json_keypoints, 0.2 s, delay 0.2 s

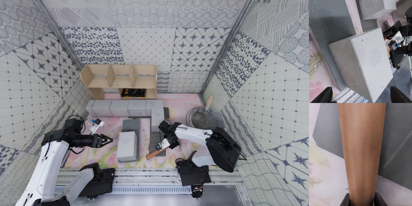R 147 -183 26, -3 -1 -100, 92 39 -3, 25. L 153 209 207, 17 -72 -67, -33 -69 65, 70. Camera -75 -44 804, 63 -6 -78, -10 -100 0
{"right": {"points": [150.5, -181.0, 146.3, 126.3, -191.4, 27.0, 168.0, -173.8, 25.6]}, "left": {"points": [132.5, 295.0, 287.4, 138.3, 177.9, 235.7, 168.1, 239.6, 177.5]}}

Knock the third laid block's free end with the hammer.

{"right": {"points": [159.5, -209.1, 210.4, 142.6, -175.7, 96.0, 161.3, -168.9, 96.9]}, "left": {"points": [132.5, 295.0, 287.4, 138.3, 177.8, 235.7, 168.1, 239.6, 177.4]}}
